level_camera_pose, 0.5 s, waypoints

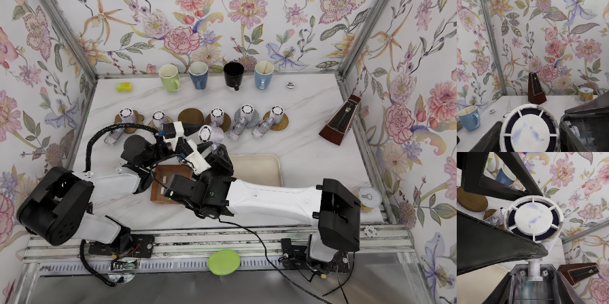R -28 646 373, 15 25 96, 68 -73 9, 42. L -65 622 417, 94 -19 29, 32 15 -94, 52. Camera 878, 0 87 50, 100 0 0
R493661343515525596568427509042 L484655354594481529532515406052

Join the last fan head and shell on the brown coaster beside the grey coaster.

R493661343515525596568427508064 L484657354594481529532515406012
